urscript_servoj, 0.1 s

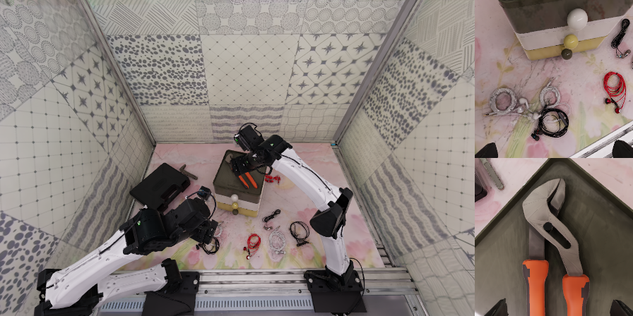R joints 45 119 133 -73 7 17, 365 33 259, 42 28 -87, 45 -89 -7, 77. L joints -60 51 68 -76 -20 -28, 146 169 258, 51 -26 -82, -45 -89 1, 86. Camera -101 57 878, 64 0 -77, -1 -100 0
servoj([0.7885, 2.0849, 2.3265, -1.2803, 0.1155, 0.3038]) # right
rq_move(44) # right
servoj([-1.0496, 0.8881, 1.1866, -1.3255, -0.3528, -0.4925]) # left
rq_move(18) # left

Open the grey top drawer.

servoj([0.7272, 1.9176, 2.0898, -1.1859, 0.0185, 0.1361]) # right
rq_move(42) # right
servoj([-1.0892, 0.9178, 1.0597, -1.1059, -0.4695, -0.5327]) # left
rq_move(40) # left
